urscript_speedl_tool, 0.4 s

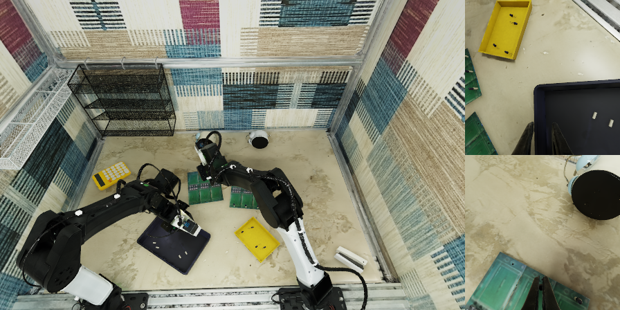R -125 834 621, -43 67 61, 82 1 57, 4. L -140 793 335, 60 79 -14, -53 26 -81, 19. Camera 884, 0 77 63, 100 1 0

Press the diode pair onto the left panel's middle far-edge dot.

speedl(in_tool([0.000, 0.000, -0.001, 0.01, 0.00, 0.00]), a=5) # right
rq_move(255) # right
speedl(in_tool([0.001, 0.000, 0.000, 0.00, 0.00, 0.00]), a=5) # left
rq_move(205) # left
